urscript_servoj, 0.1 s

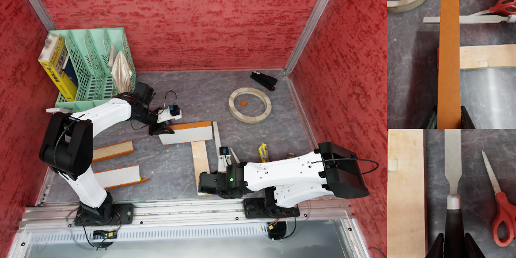R joints 82 73 36 -49 31 79, 116 -134 65, 52 -4 -85, 2 -100 5, 22. L joints -23 99 66 -35 39 58, 301 60 113, 0 -68 -73, -100 -2 1, 22. Camera -164 -1 848, 53 -3 -85, -4 -100 1
servoj([1.4305, 1.2712, 0.6205, -0.8619, 0.5400, 1.3755]) # right
rq_move(194) # right
servoj([-0.3976, 1.7336, 1.1498, -0.6193, 0.6802, 1.0042]) # left
rq_move(193) # left

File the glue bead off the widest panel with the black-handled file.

servoj([1.4709, 1.2870, 0.6155, -0.8506, 0.5192, 1.4519]) # right
rq_move(255) # right
rq_move(255) # left
